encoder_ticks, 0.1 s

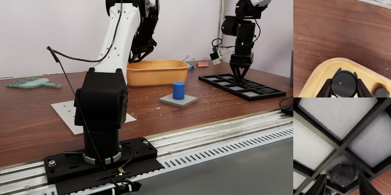R joints 1 98 59 -50 1 -38, 291 -301 23, 1 -1 -100, 61 -79 1, 49. L joints -35 141 130 -51 -22 -45, 511 21 83, 56 6 -83, 23 -97 8, 38. Camera -429 419 266, 86 -41 -32, -43 -90 0
2057,3163,2722,1481,2063,1610,49,1653,3656,3525,1468,1803,1540,38

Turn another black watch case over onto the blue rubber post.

2057,3178,2724,1482,2062,1611,48,1649,3709,3536,1449,1801,1524,31
